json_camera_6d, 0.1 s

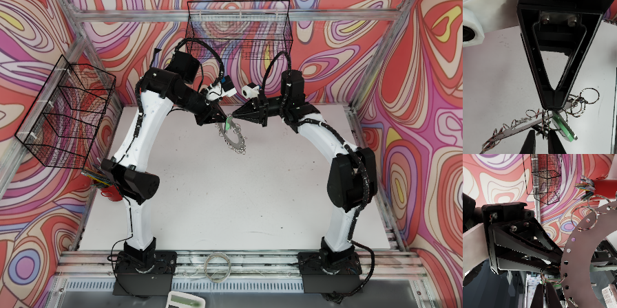R 17 -122 788, -98 20 -8, 6 59 81, 1. L -27 -112 794, 69 29 66, 28 74 -61, 11. Camera 937, -2 -56 -83
{"right": {"position": [0.017, -0.122, 0.788], "rotation": [-0.211, -0.784, 0.584, 0.058, 0.586, 0.808], "gripper": 0.001}, "left": {"position": [-0.027, -0.112, 0.794], "rotation": [0.669, -0.605, -0.432, 0.276, 0.742, -0.611], "gripper": 0.011}}

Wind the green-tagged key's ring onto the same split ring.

{"right": {"position": [0.017, -0.122, 0.788], "rotation": [-0.211, -0.784, 0.584, 0.058, 0.586, 0.808], "gripper": 0.000}, "left": {"position": [-0.028, -0.112, 0.790], "rotation": [0.669, -0.604, -0.434, 0.278, 0.744, -0.608], "gripper": 0.010}}
